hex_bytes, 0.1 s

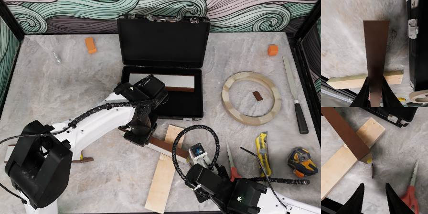R 121 783 167, -18 86 48, 90 -5 43, 44. L -45 775 279, 10 99 -4, 44 -1 90, 22. Camera 840, 0 89 45, 100 0 0

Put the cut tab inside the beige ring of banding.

800805801807803800879800800800800800800FFF
